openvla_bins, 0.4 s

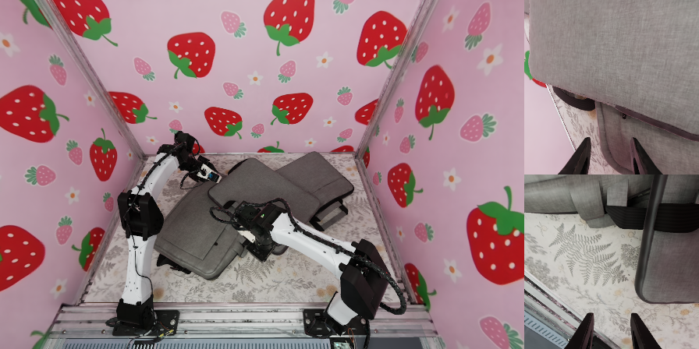R 3 257 762, -4 59 81, 62 -62 48, 36. L -214 2 990, 54 33 77, -46 88 -5, 37. Camera 879, -2 -63 -78

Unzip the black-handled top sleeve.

133 133 155 127 136 135 0 137 134 140 128 127 133 101
